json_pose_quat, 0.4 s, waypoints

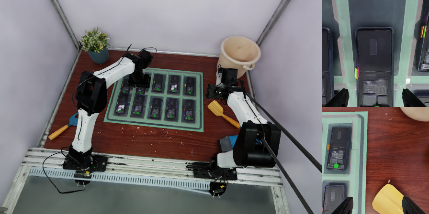R 371 -309 123, 56 -1 -83, -4 -100 -2, 62. L 426 88 60, 16 -1 -99, -5 -100 1, 67. Camera -147 -45 872, 48 1 -88, 6 -100 2
{"right": {"position": [0.371, -0.309, 0.123], "rotation": [0.002, -0.956, 0.024, -0.292], "gripper": 0.062}, "left": {"position": [0.426, 0.088, 0.060], "rotation": [0.005, 0.996, -0.022, 0.081], "gripper": 0.067}}

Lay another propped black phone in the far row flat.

{"right": {"position": [0.370, -0.308, 0.122], "rotation": [0.003, -0.957, 0.024, -0.289]}, "left": {"position": [0.423, 0.090, 0.041], "rotation": [0.003, 0.997, -0.022, 0.078], "gripper": 0.068}}
